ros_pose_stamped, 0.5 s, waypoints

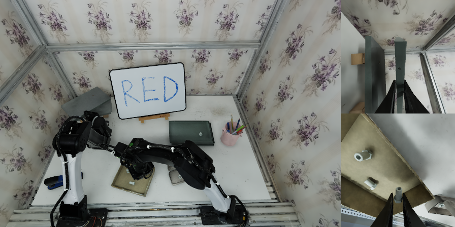R 170 53 44, -1 -2 -100, 55 -84 1, 15. L 500 390 120, 68 73 7, -3 -7 100, 12. Camera -146 -66 863, 65 -2 -76, -2 -100 0
right_pose: {position: {x: 0.1701, y: 0.0532, z: 0.0445}, orientation: {x: 0.958, y: 0.286, z: -0.009, w: 0.006}}
right_gripper: {position: 0.0155}
left_pose: {position: {x: 0.5002, y: 0.3902, z: 0.1202}, orientation: {x: 0.256, y: 0.632, z: 0.683, w: 0.261}}
left_gripper: {position: 0.0124}

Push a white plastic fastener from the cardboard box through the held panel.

right_pose: {position: {x: 0.1745, y: 0.0555, z: 0.0563}, orientation: {x: 0.999, y: 0.047, z: -0.006, w: 0.003}}
right_gripper: {position: 0.0000}
left_pose: {position: {x: 0.5002, y: 0.3903, z: 0.1202}, orientation: {x: 0.257, y: 0.632, z: 0.683, w: 0.261}}
left_gripper: {position: 0.0000}
